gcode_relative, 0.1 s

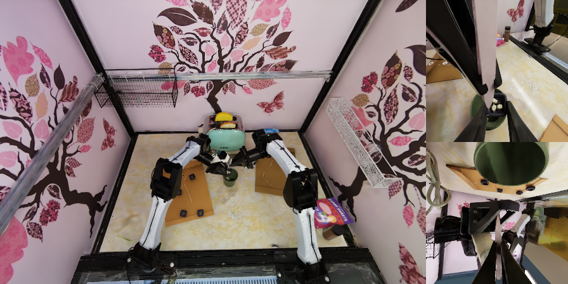R 401 -11 187, -26 89 -37, -94 -33 -13, 9. L 395 13 127, -28 -86 -42, -95 30 1, 30. Camera -85 39 907, 65 5 -76, 8 -100 0

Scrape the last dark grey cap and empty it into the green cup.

T1 G91 G1 X-0.3 Y-0.2 Z-0.4 A-0.2 B0.5 C-0.1 S0.0
T2 G91 G1 X0.0 Y-0.4 Z0.7 A0.0 B0.0 C0.0 S19.4
